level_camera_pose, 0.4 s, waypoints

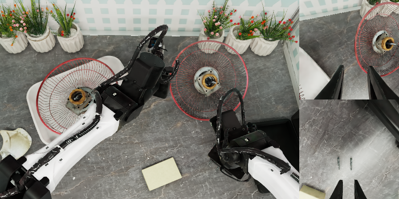R 234 793 181, 8 99 12, 78 2 -63, 18. L 44 666 405, 36 60 72, 92 -12 -37, 32. Camera 867, 2 90 43, 100 -2 0
R559698295508599512578502437018 L511666351536560572592488463032

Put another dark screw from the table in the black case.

R559699295512599512577499436018 L511666351536559572592488463033
